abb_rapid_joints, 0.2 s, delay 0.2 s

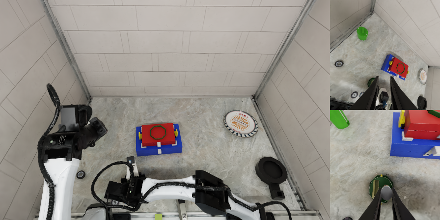R joints 82 138 114 -48 43 65, 184 198 65, 70 12 -70, 17 -98 0, 20. L joints 6 60 79 -66 4 -36, 267 313 317, 69 -1 -72, 45 -78 44, 24. Camera -122 66 886, 65 -1 -76, -1 -100 1
T_ROB_R: MoveAbsJ [82.4,138.4,113.7,-47.8,43.1,65.5], vmax, fine, tool0;
T_ROB_R: g_MoveTo 20.2;
T_ROB_L: MoveAbsJ [5.9,60.0,79.4,-65.7,3.8,-35.6], vmax, fine, tool0;
T_ROB_L: g_MoveTo 24.0;

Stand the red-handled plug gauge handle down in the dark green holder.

T_ROB_R: MoveAbsJ [82.3,138.3,113.0,-47.1,42.9,65.6], vmax, fine, tool0;
T_ROB_R: g_MoveTo 15.0;
T_ROB_L: MoveAbsJ [5.6,59.7,78.7,-65.2,2.8,-36.1], vmax, fine, tool0;
T_ROB_L: g_MoveTo 27.8;
